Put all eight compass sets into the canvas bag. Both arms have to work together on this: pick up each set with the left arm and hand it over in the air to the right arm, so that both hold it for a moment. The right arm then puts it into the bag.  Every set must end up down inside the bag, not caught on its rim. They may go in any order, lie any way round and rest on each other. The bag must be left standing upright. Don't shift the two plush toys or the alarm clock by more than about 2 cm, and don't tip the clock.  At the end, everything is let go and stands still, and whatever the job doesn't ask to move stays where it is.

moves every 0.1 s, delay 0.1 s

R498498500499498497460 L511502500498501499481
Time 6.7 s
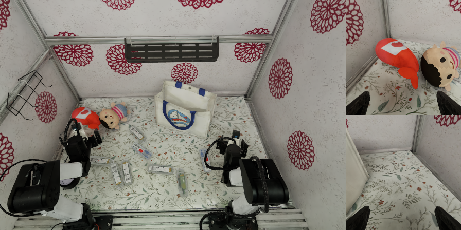C551 R581700374531525592595495469093 L392695380471530591595497532092

R497495501497495494460 L521503500497502497481
R492488501494489486479 L548506500492505495490
R488481502491483479500 L566505498490507493500
R484476503489478472500 L579503497487507494500
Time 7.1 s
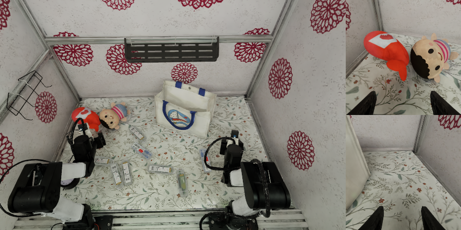C551 R579699374528525593596487475053 L403698380478536590597496526074

R480477503487474467500 L579504495486506495500
R478481500485471464500 L578507491484504498500
R477484498484470462500 L576511487483502501500
R476484495484468462500 L575513485482502505500
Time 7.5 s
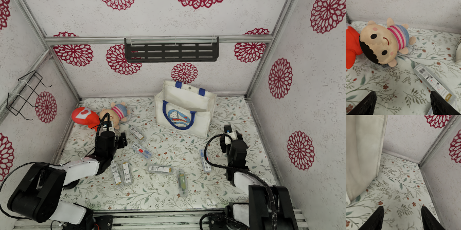C551 R575687375514525596591458498053 L434698380494548587599493511074

R474483493485467462500 L573517483482501508500
R473483490487466463500 L571517480484500510500
R473483487488465463500 L570515478486500512500
R473482484490464464500 L569514476489500513500
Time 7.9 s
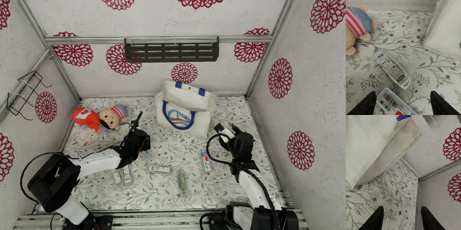C551 R569678375496531595565429527053 L464701376500561579600499501074

R472480482491463465500 L568512476491499513500
R471477479493461467500 L567512475494498513500
R471476476495459469500 L567512475496498513500
R472477474497460472500 L566513474499497512500
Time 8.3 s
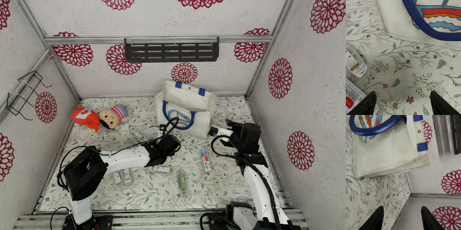C551 R562667372477540589525414545053 L494705369500568574600507494074

R471479472498460474500 L565513474500497511500
R473487474498465480500 L562513474502496508500
R478491477498470485500 L559514475503496506500
R484498481497479491500 L552514475504496503500
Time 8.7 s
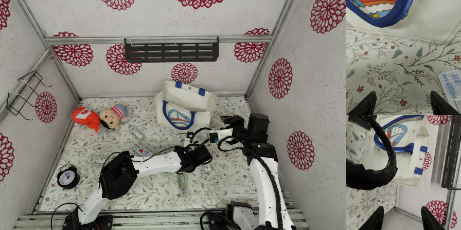C551 R555658367459546579486412545053 L523709361500568573599510492074

R488500485497486495500 L548515476505496501500
R492502488497491498500 L538516479505496499500
R494501492498494500500 L533515482505496497500
R496499494498496501500 L517512487504496499500
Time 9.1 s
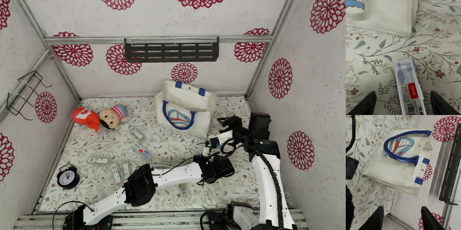C551 R553658364453550572474414544053 L545713353505566575600503492074

R497497496499497501500 L508509493504496500500
R497497496 L496506497504496503500
R498497497 L493503501504497504500
R498499498 L492502501503497504500
